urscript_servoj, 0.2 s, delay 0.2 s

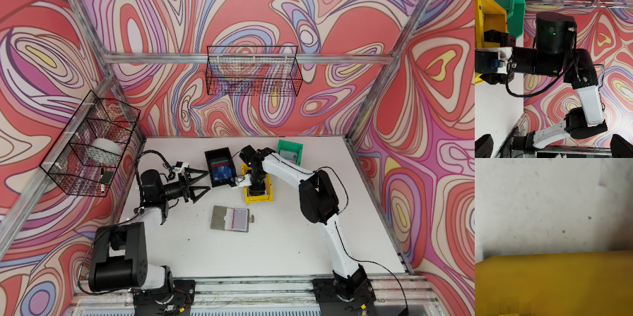R joints 35 137 116 -64 -2 -60, 393 -17 26, 8 9 -99, 99 8 9, 61. L joints 5 82 31 43 76 -83, 314 170 211, 34 -94 -4, 3 -3 100, 90. Camera -130 61 878, 64 -1 -77, -1 -100 0
servoj([0.6187, 2.3841, 2.0188, -1.1155, -0.0269, -1.0447]) # right
rq_move(84) # right
servoj([0.0820, 1.4333, 0.5456, 0.7424, 1.3287, -1.4530]) # left
rq_move(2) # left

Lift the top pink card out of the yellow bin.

servoj([0.6158, 2.3906, 2.0072, -1.1081, -0.0409, -1.0460]) # right
rq_move(96) # right
rq_move(0) # left
